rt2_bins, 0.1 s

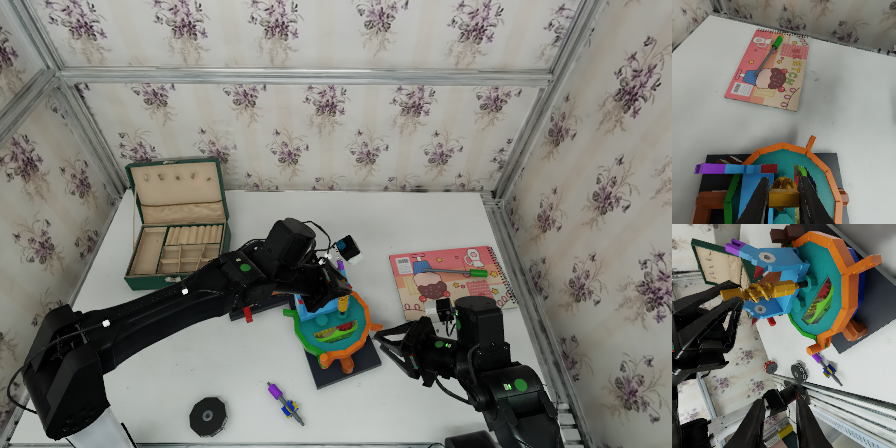R 178 -160 204, 44 74 -52, -37 -38 -85, 22. L 297 -89 197, 27 -73 -63, -94 -35 0, 20. Camera -113 -62 867, 65 -1 -76, 0 -100 2

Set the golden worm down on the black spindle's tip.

0 128 128 128 128 128 128 191 128 128 125 128 128 128 255
